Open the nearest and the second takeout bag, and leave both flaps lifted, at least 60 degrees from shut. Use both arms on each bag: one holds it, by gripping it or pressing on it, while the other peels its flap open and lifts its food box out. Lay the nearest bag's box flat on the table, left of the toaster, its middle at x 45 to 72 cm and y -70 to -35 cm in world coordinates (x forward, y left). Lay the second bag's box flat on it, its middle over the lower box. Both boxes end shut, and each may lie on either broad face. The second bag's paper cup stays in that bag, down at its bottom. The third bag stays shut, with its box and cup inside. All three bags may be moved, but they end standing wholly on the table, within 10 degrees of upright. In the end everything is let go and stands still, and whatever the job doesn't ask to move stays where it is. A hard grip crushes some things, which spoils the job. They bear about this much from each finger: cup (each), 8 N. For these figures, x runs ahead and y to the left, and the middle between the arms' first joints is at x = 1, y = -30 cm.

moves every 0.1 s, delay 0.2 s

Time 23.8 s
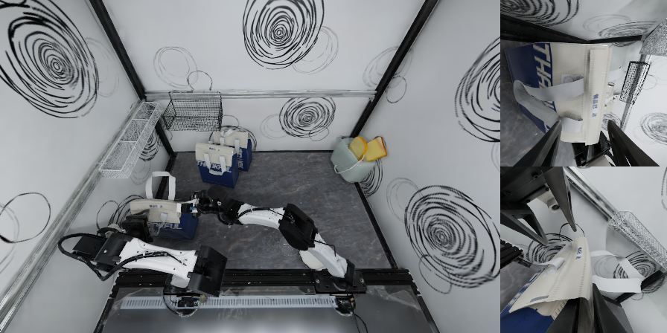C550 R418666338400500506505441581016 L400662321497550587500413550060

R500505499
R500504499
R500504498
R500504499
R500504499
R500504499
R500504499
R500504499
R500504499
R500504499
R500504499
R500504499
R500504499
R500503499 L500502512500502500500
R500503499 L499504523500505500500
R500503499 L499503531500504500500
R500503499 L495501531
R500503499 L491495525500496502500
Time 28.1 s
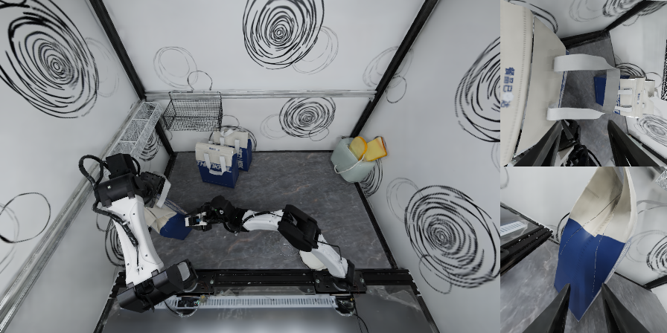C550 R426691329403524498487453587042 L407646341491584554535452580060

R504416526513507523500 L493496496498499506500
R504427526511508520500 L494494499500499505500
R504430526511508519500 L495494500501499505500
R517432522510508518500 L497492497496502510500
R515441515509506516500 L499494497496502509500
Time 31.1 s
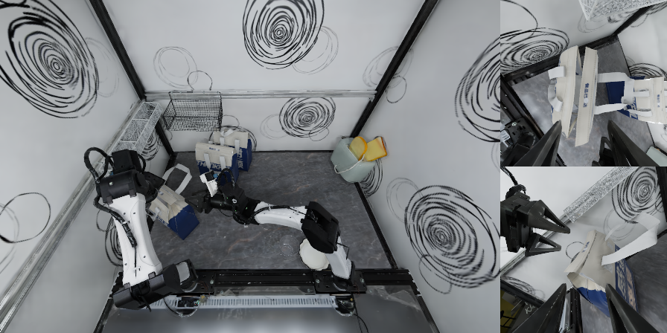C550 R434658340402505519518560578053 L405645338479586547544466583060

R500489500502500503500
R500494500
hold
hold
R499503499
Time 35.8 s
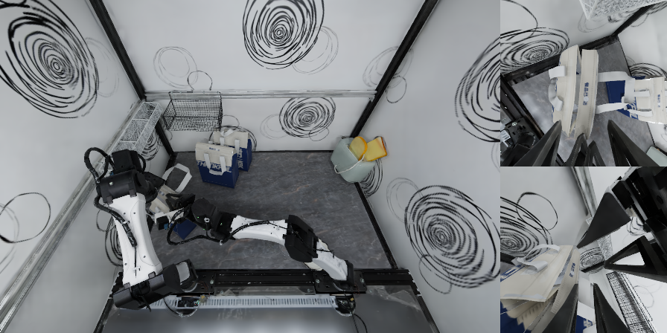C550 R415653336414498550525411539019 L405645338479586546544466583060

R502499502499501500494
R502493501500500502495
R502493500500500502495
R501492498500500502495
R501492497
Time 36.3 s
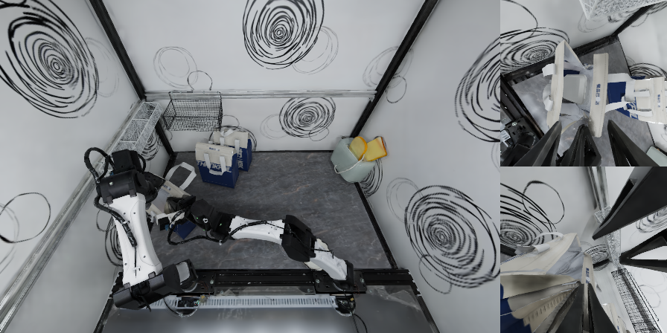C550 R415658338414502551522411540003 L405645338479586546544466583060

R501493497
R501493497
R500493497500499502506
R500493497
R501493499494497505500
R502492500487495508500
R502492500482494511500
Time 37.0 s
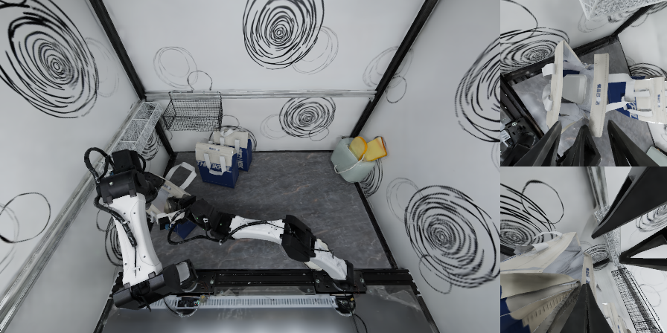C550 R415658338414502552523412541000 L405645338479586546544466583060

R504490502479493513500
R505487503477492513500
R505488503476491513500
R505489504476491512500
R505490504475490512500
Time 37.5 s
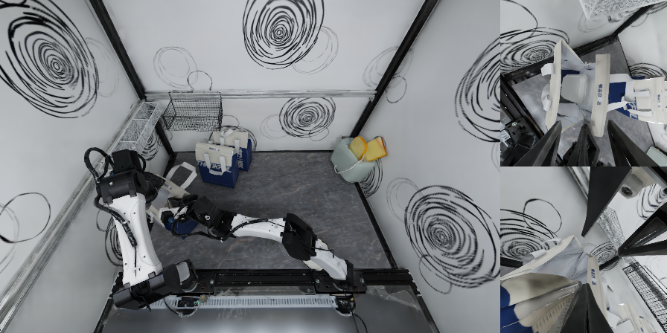C550 R415658339412502547530426560000 L405645338479586546544466583060

R505491503475490511500
R505492504475490510500
R505493504475490510500
R505494505475490509500
R505496506474490508500
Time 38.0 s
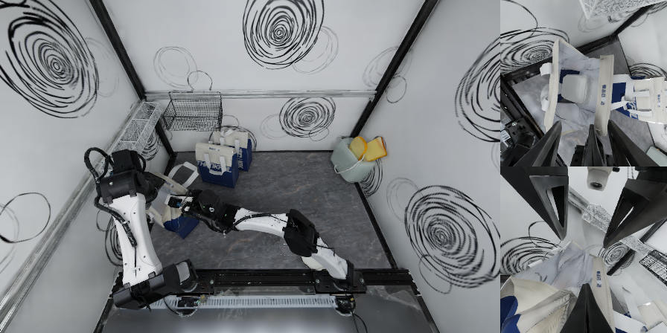C550 R417656341408501538533452581000 L405645338479586546544466583060

R505498508474490507500
R505499509473491507500
R504499509473491506500
R503501509472492506500
R503502510472492505500
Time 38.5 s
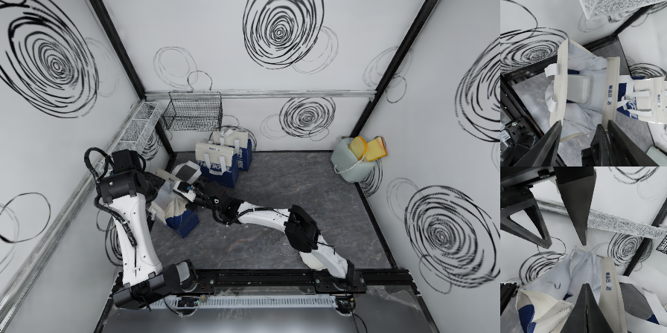C550 R419655345404499530529483594000 L405645338479586546544466583060

R502504511472493505500
R502506512472494504500
R501510514472494504500
R500515514472495503500
R500519516471495502500
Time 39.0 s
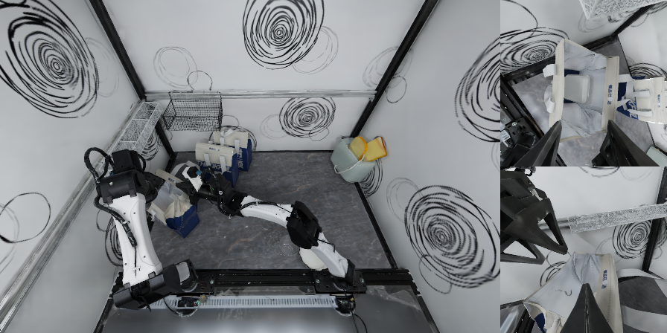C550 R421651350403497524523517596000 L405645338479586546544466583060

R499522516471496502500
R499521515472496501500
R498519512475496501500
R498518510479497501500
R498517509481497501500
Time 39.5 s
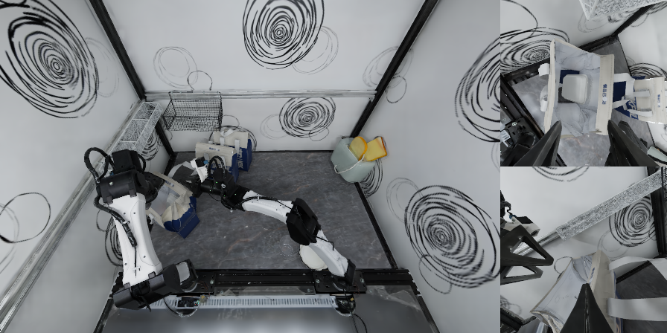C550 R423652356403497523519548586000 L405645338479586546544466583060

R498518509482497500500
R498517510483497500500
R498517510486498500500
R497516507490498499500
R496516504494498498500
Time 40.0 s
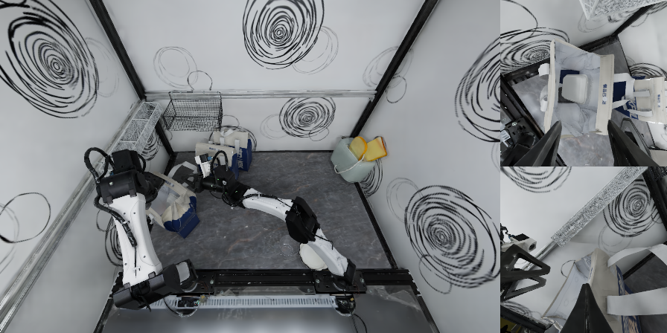C550 R424652360402497522515566573000 L405645338479586546544466583060

R496516502497498497500
R496515502498498497500
R496516502499498497500
R496515502499498497500
R497515502499499497500
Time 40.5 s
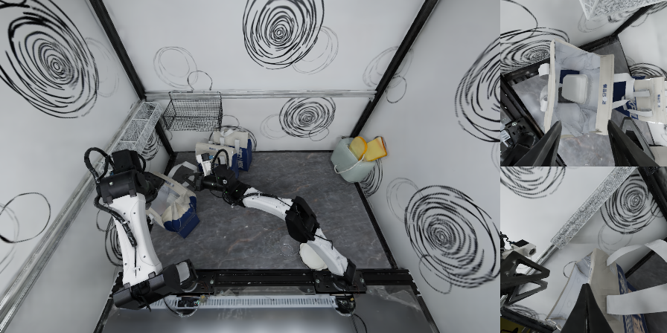C550 R424653360402497522513571569000 L405645338479586546544466583060

R499511502
R500505501
hold
R500498500
R500498500
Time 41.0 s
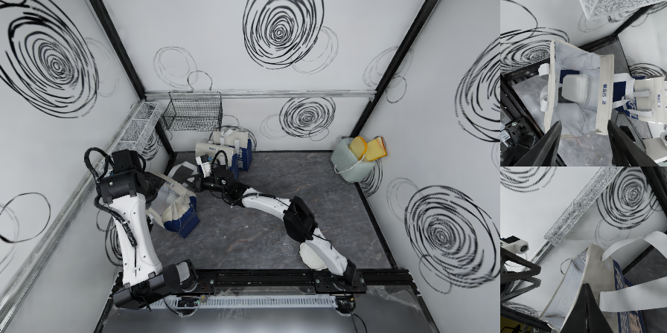C550 R423657361402501520515572568000 L405645338479586546544466583060

R500498500
R500498500
R500498500
R500498500
R500498500
hold
hold
R500498500
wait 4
R502504498506501499500 L505506507505503495500
R504509496512502498500 L511512513511506491500
R506515494517502496500 L515515518517509487500
R508515492519503496500 L516510522521510487500
R510504492521503497500 L516505527525511487500
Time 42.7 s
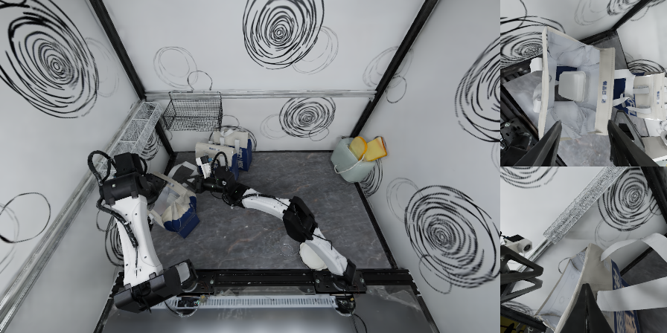C550 R424660361402501521516567572000 L407649339486586549543461581060

R510502491522503497500 L517503530526512487500
R507500491515502497500 L516505529522510490500
R504498492509501498500 L514504529518509493500
R502496492504501498500 L512501528513506497500
R502496492 L511499526510503499500
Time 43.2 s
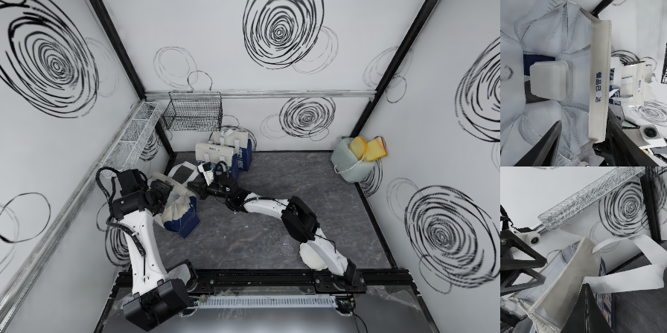C550 R426665361403499524520549585000 L413658345506575566541438567060

R502495492 L512497524507502499500
R502493491 L510496522504500499500
R501490492 L504489519503498500500
R501486494 L501484516502497500500
R502487498 L498474511503497501500
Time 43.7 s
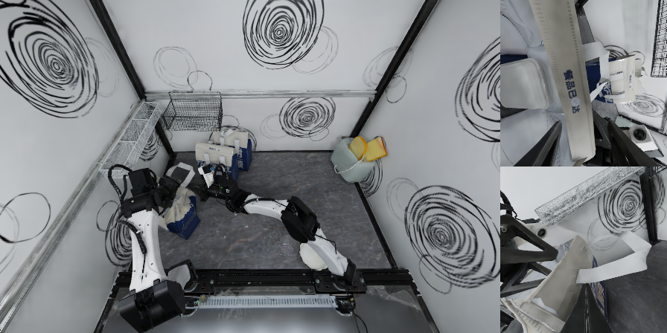C550 R427668360403502525522547586000 L419660353512569571543432559060

R502494500 L497468508503497502500
L500469509503498501500
R499507500 L503472512
R499509500 L507478516
R499507500 L509485518
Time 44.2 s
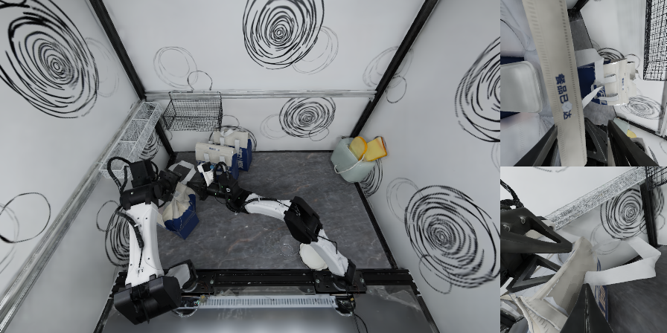C550 R427663359403499526522546586000 L420653356510569572542431559060

R499507500 L509492519
R499507500 L508494520
R499506501 L507493521501497501500
R499506501 L507491523502497501500
R499506501 L501477516503497501500
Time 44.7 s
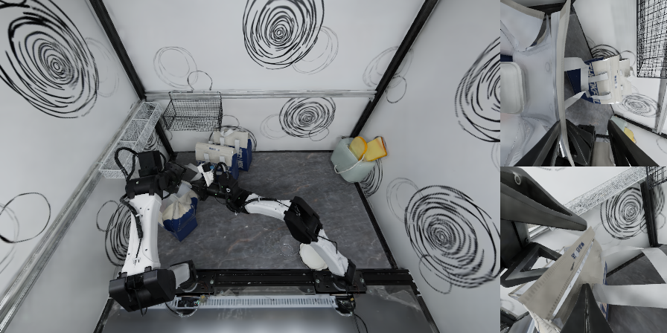C550 R427663359403499525522546586000 L426651362512569571543432559060

R499505501 L495463509504497501500
R512503496500499500514 L488464496500498505500
R525501492500500500511 L483476484495498508500
R534493489499501500517 L476497474487498513500
R536466488502502505510 L470511469482498516500
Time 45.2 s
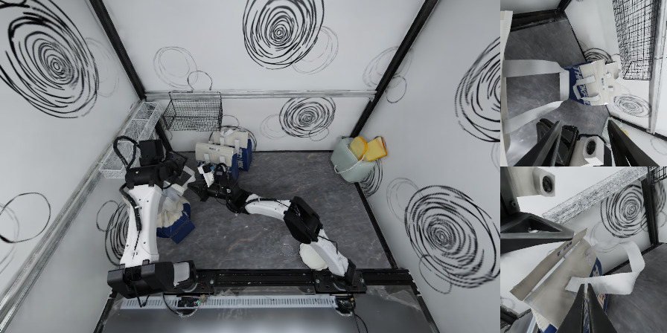C550 R428668358403502524523547586008 L427640367511567574543430557060

R528439490501508511522 L468516467480499519500
R521432492498514514517 L467515466480500520500
R513441495494517513525 L469512467482501520500
R509456494492517510517 L471509470484501519500
R507468495492516508509 L475507474486501517500
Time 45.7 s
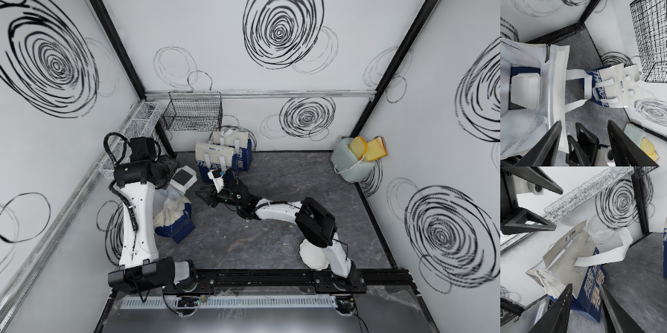C550 R439665352404505529528550582041 L418642357497579561553449568060

R508476500493513505500 L481504481490500512500
R509480505496510504500 L483502484491500511500
R509482506498507503500 L484501486492500509500
R508482504499505503500 L484500487493500509500
R507481502499504503500 L484500488494499508500
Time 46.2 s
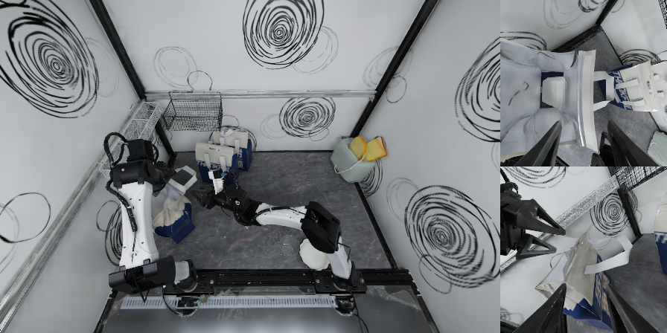C550 R439660350409502541535557574053 L412645350485585551560467573060

R506481501499503503500 L486500489494499508500
R505482501500502503500 L486500489494499508500
R503487500 L486500489494499508500
R501495500 L488500490495499507500
L490499492496499505500
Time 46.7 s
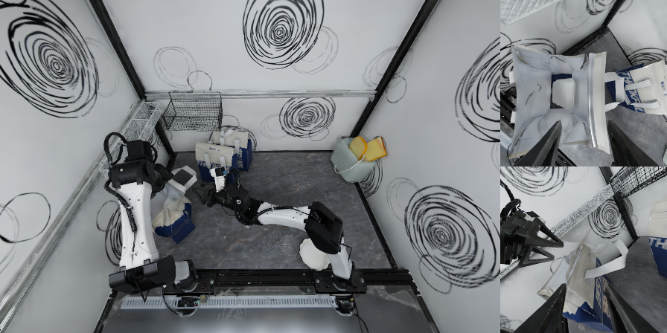C550 R440655350410501544536559573053 L409645347479586546562475574060

R499502500 L492499493497499504500
R499502500 L493499494497499503500
L493498495498499503500
L493498495498499503500
L495498496
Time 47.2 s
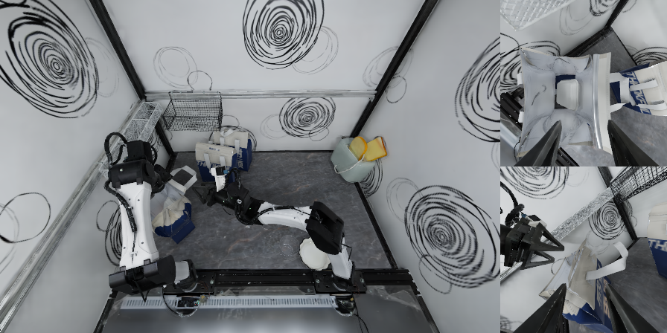C550 R441654351410500544536559572053 L407646346477587544563479575060

L497498498
L498499499
hold
hold
hold
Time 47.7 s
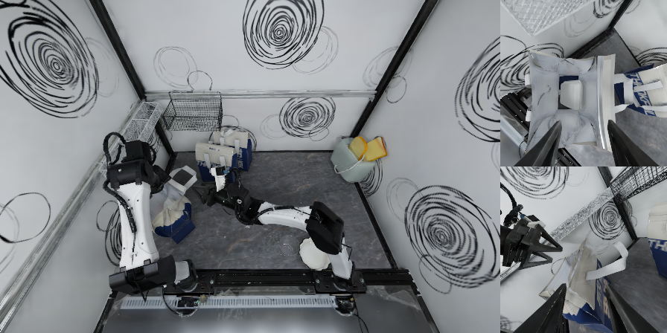C550 R441654351410500544536559572053 L406645345474587543563481576060

hold
R491501491496506502500
R483501483493513505500
R476501480491517506500
R473505485491518505500
R477513505492515502496
R481518522494512499500
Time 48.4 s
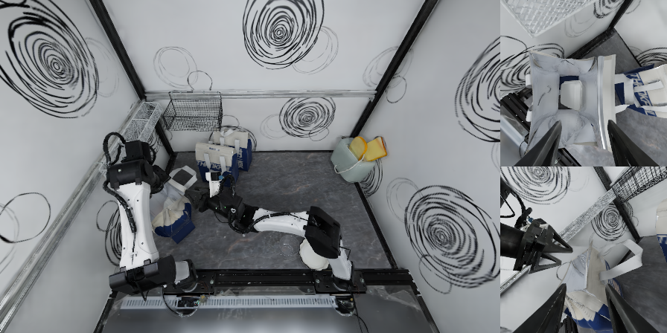C550 R434651342414497551537564567053 L406645345474587543563482576060

R481519529496509497493
R480517529497506496495
R487517522498504496500
R494518516498503496500
R499519511498502495495
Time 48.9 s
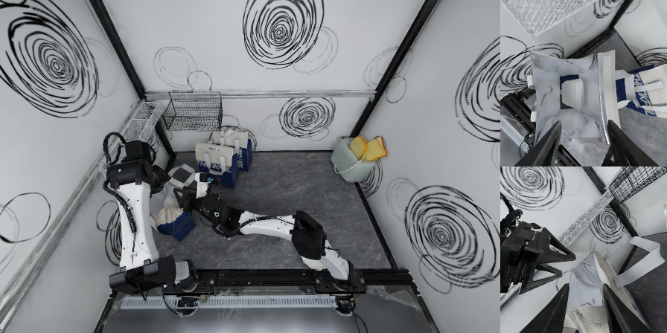C550 R425650345419496558540569561046 L406645345474587543563482576060

R499517510499502496495
R499516510499502497492
R499515510499502497492
R499514508499502497492
R500510506500502498492
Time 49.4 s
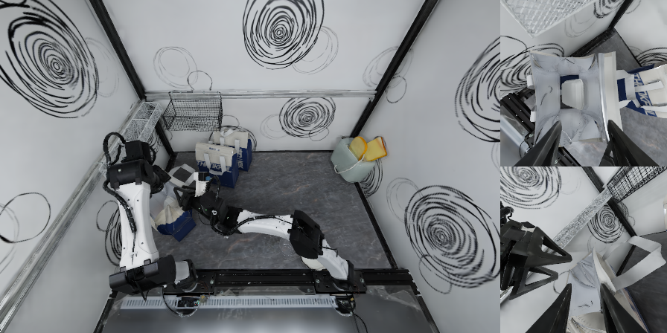C550 R424652347419498559542568560037 L406645345474587543563482576060

R500507503500501499492
R500505501500500499492
R500504500500500499492
R500503500500500499492
R500502500500500500492
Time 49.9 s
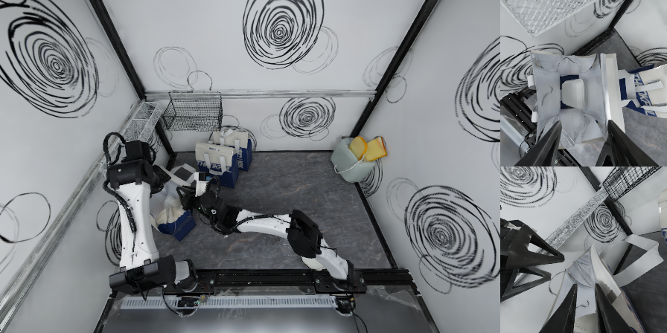C550 R424654348420500560544568559022 L406645345474587543563482576060

R500501500500500500492
R500500500500500500494
R500499499500500500495
R500499499500500500495
R500499499500500500495
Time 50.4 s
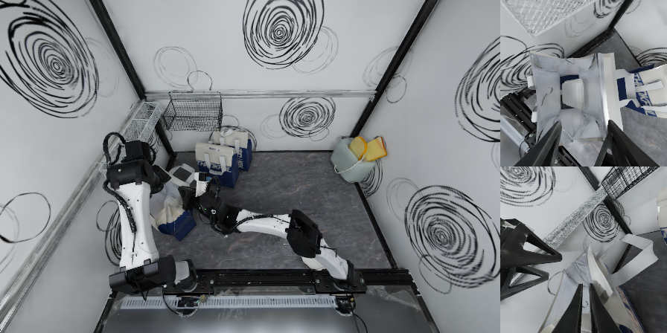C550 R424655349420500560544568558008 L406645345474587543563482576060

R500499499
hold
R500498499
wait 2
R500498499
R500499499499496501500 L499500495
R500500500498493502500 L497500490501499499500
R500501500497490502500 L495500485
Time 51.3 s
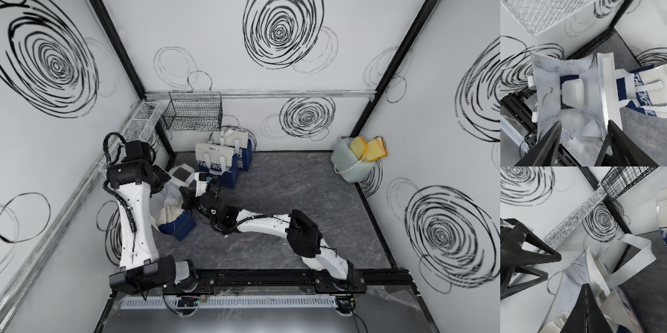C550 R424655349420500561545568558000 L406645345474587543563481576060

R501502501496488503500 L496499481502499499500
R501501499497490502500 L500496485
R501501498497490501500 L501496486
R501502496497490501500 L501498488502501500500
R501502496496490500500 L499500487
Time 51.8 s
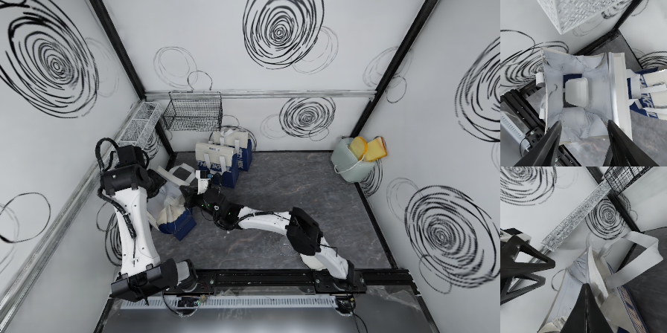C550 R424656350416499554537571560000 L403646340474587543559479578060

R502502496497492500500 L500499490
R502503496497492499500 L501497491
R502503496497492499500 L501498491501501501500
R502504497496492499500 L500499489
R502504497496492499500 L500499488
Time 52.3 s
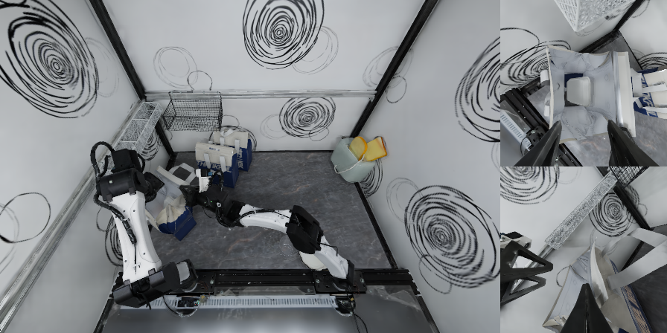C550 R423656350412498547531572562000 L402646337474586543558478578060

R502504497497494499500 L501498490
R503504497497495498500 L502498493
R502504497498497498500 L503499495
R503504497498497498500 L503500496
R503504497498498498500 L503500496
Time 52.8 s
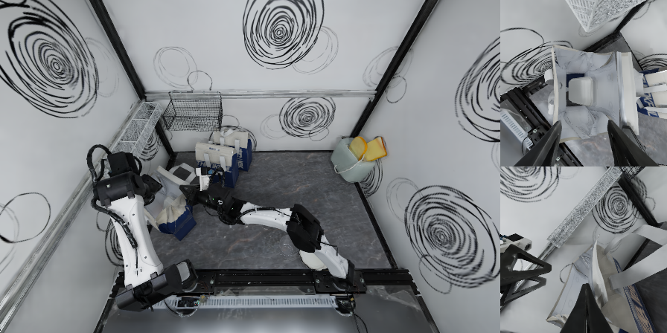C550 R423656350409498541526574562000 L401645335474586544558478579060

R502504497498498498500 L503499496
R501503498 L503499496
R501503499 L502499497
R501503499 L502500498
R500502499 L501501499
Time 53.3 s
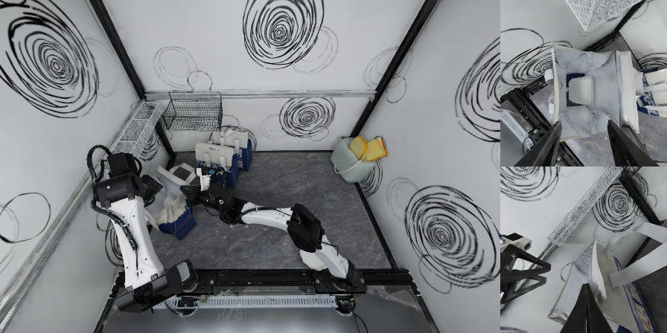C550 R424656350408498540526575562000 L402645334474586544559478578060

R500502500 L501502499
hold
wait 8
R504499496
R510496493
R516496491500500500515
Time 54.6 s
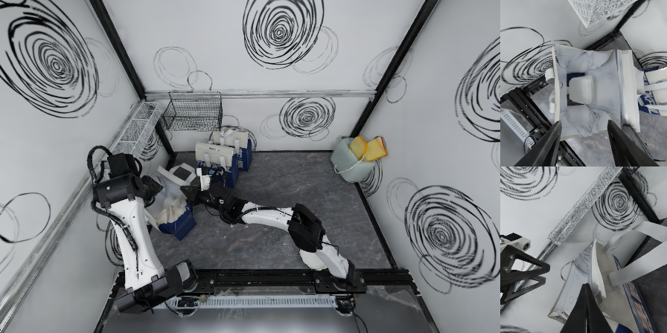C550 R424656350408500539526575561000 L402645334474586544559478578060

R517495492500500500515
R515495493501500501512
R510497495
R509483498501503507518
R510465500501505512517
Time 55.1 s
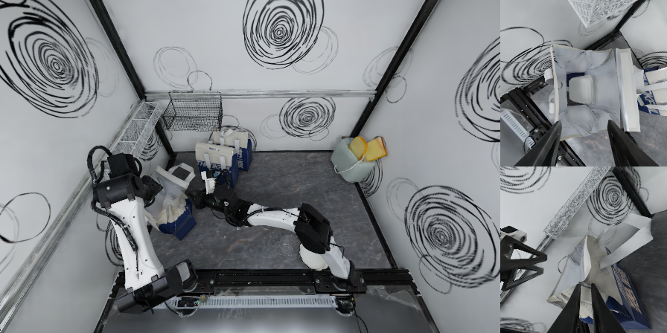C550 R430662347408508539531575559015 L402645334474586544559478578060

R511456501501507515509
R510452502502507516500
R510451505500510517518
R509454506498512518518
R508456505498513518510
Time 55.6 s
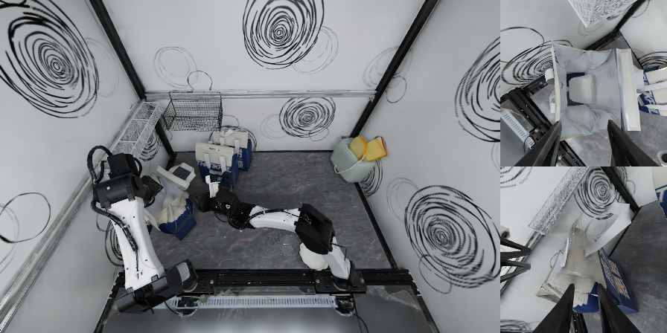C550 R433667347410513542536577553036 L402645334474586544559478578060

R506457502500510517500
R504456500502506515500
R503455499504504514500
R502455499505503514500
R502455498505503514500
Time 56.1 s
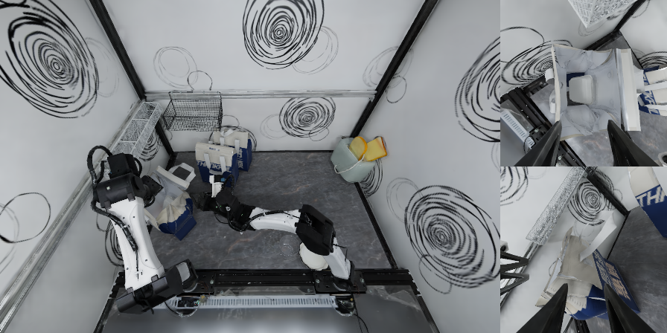C550 R435667349415513550538581545049 L402645334474586544559478578060

R502455498505502514500
R501458497505501513500
R501466498504501510500
R500479499503500507500
R499491500502500504500
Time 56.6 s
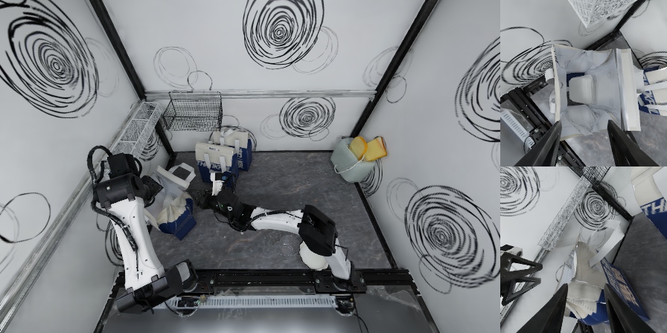C550 R436660349415505552533582546049 L402645334474586544559478578060

R498497500
hold
R498503500
R498504500
R498504500
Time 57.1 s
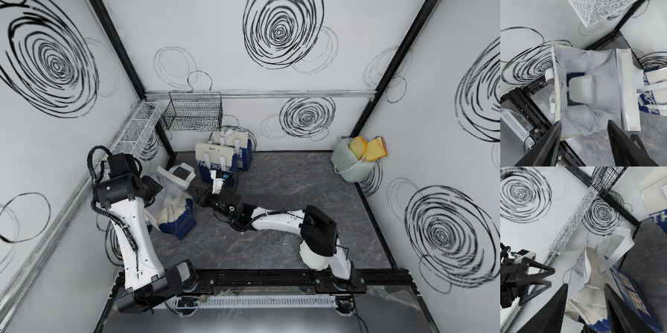C550 R436655349415499553529583548049 L402645334474586544559478578060

R498504500
R498505500
R498506500
R499506500
R499507500
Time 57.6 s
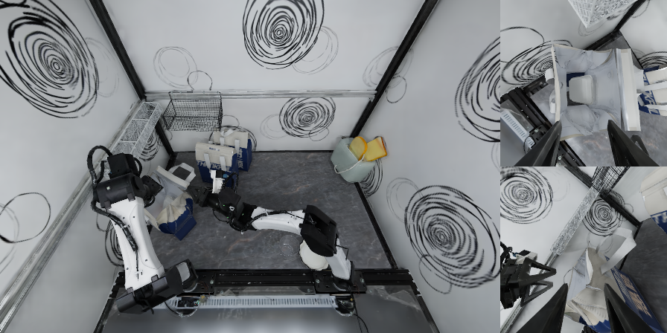C550 R436654348415498553528583548049 L402645334474586544559478578060

R499506501
R499506500
R499506500
R499506501
R499506501
R494509505495500500495
R489511509492500502495
R485510513490500503492
R485510515491500503494
R486507515493500502495
R488504513495500501500
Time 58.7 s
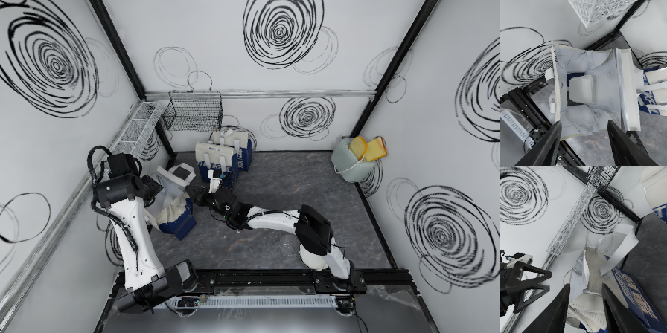C550 R432657350415500553527586544042 L402645334474586544559478578060

R491503512497500500500
R496502510
R497503510
R497504511
R496503512
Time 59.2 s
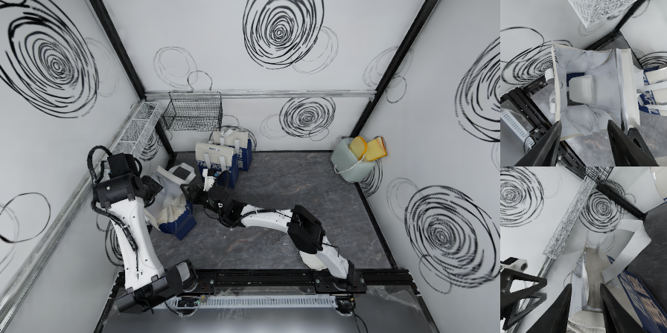C550 R426658352415500552525588541038 L402645334474586544559478578060

R496504513
R496504513
R498503511498501500495
R501503509498501500495
R503503508498501500492
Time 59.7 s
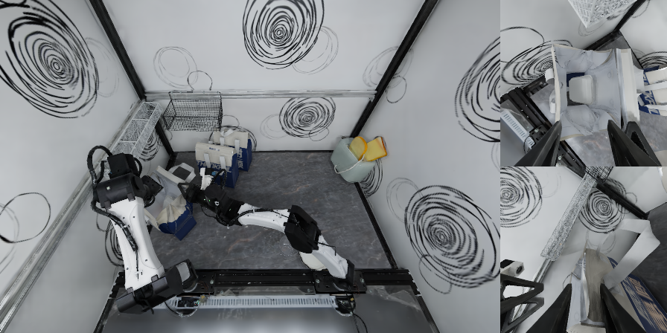C550 R423658354415500552525588541037 L402645334474586544559478578060

R503502508498501500492
R503502508498501500492
R503502508498501500494
R503501507
R502501505
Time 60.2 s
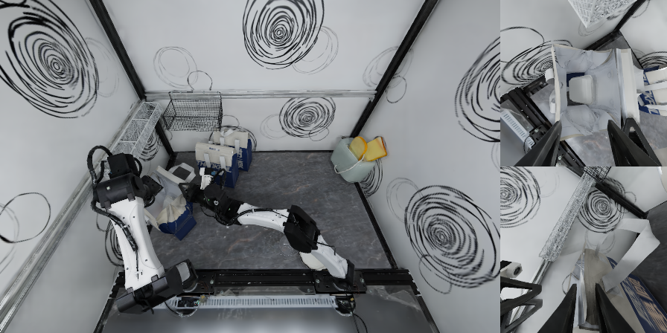C550 R423658355415501552526588540024 L402645334474586544559478578060

hold
hold
R499500498
R499500498501499500495
R500499499501500500495
R500500499501500500492
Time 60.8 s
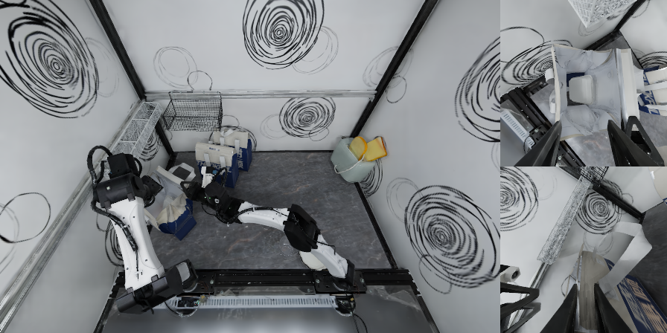C550 R424659357415502553526588539021 L402645334474586544559478578060

R500499499501500500492
R500500499500500500493
R500502499
R500503500
R500503500
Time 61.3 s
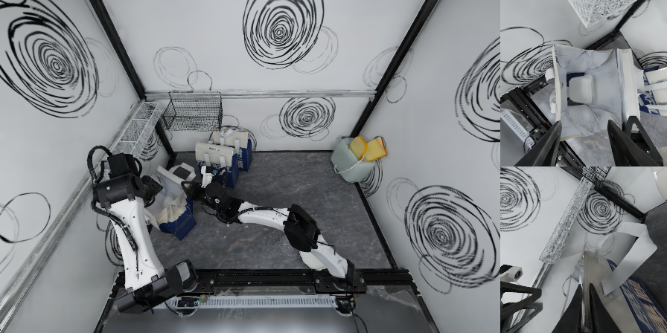C550 R424658357415500553525589539009 L402645334474586544559478578060

R500504500
R500503500
R500503500500500498495
R500503500500500498495
R500507500
R501508501
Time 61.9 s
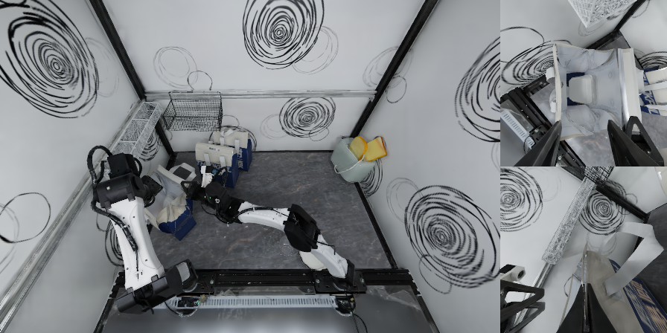C550 R424657356415499552523589540003 L402645334474586544559478578060

R501508501
R501508501
R500507500499500497506
R500507500
R500507500
R500506500
R500506500
R500505500
R500505500
R500505500
R500505500 L503513506494503500500
R500505500 L505527511488507499500
R500505500 L504526510488507500500
R500505500 L503531512485508500500
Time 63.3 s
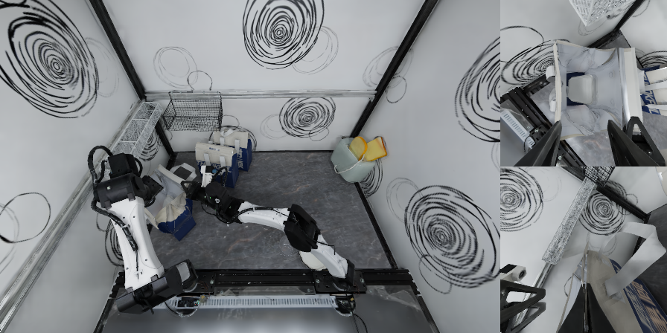C550 R424656356415499552523588540003 L403647334475587543560479577060

R500505500 L503531512484510502500
R500504500 L502524509487508502500
R500505500 L502529510485509502500
R500504500 L502531511484510503500
R500504500 L502525508487509503500
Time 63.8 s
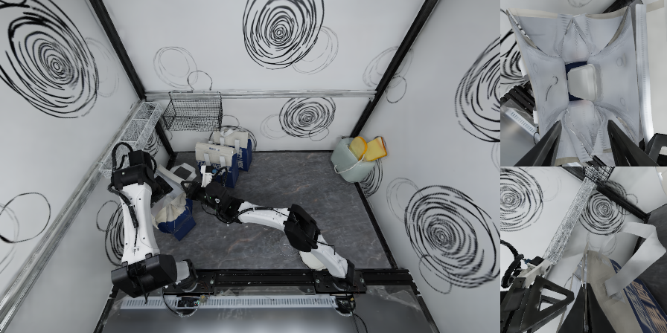C550 R424656356415499552524588540003 L405659339481594528568492573060

R500504500 L501530509495506497500
R500504500 L500532509504503492500
R500504500 L502538512510502487500
R500504500 L502537517515501484500
R500504500 L505534515511498487505
